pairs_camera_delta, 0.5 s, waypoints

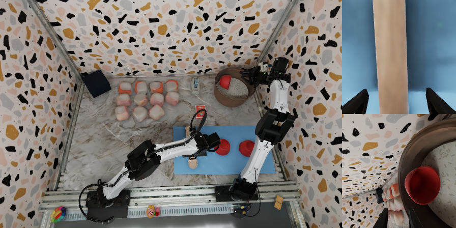R 393 -215 1014, -60 -31 74, 40 68 61, 27. L 111 195 978, -4 27 96, 100 -6 5, 73. Camera 978, 1 -49 -87

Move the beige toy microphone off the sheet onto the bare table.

R: position x=+0 y=+0 z=+0 rotation rx=+0.0 ry=-0.1 rz=+0.2 grip=-1 | L: position x=-2 y=+1 z=+6 rotation rx=+0.1 ry=+0.1 rz=+0.3 grip=+1
